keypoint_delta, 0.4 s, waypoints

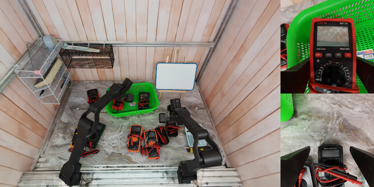R 214 846 456, 0 91 41, 100 0 -1, 85. L -157 818 610, -22 87 44, 97 24 2, 71. Camera 907, 0 78 63, 100 0 0

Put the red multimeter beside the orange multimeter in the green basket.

R500514501495500498505500498 L501513500459493496537511496
